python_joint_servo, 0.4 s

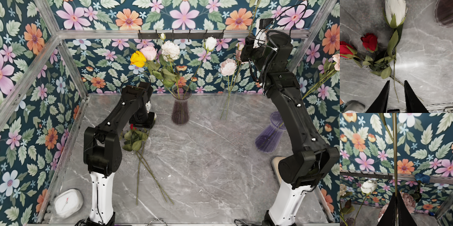R joints 8 109 122 -14 0 0, 570 -231 477, 99 13 -1, 13 -99 1, 4. L joints -16 122 113 -76 1 -9, 417 181 123, 8 -4 -100, -13 -99 3, 29. Camera -119 61 886, 63 0 -77, 0 -100 0
right.servo_j([0.136, 1.898, 2.134, -0.242, 0.002, 0.002])
right.gripper.move(0.004)
left.servo_j([-0.271, 2.124, 1.980, -1.330, 0.022, -0.156])
left.gripper.move(0.029)

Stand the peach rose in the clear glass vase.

right.servo_j([0.135, 1.904, 2.146, -0.216, -0.007, 0.004])
right.gripper.move(0.000)
left.servo_j([-0.264, 2.148, 1.986, -1.377, 0.008, -0.167])
left.gripper.move(0.030)
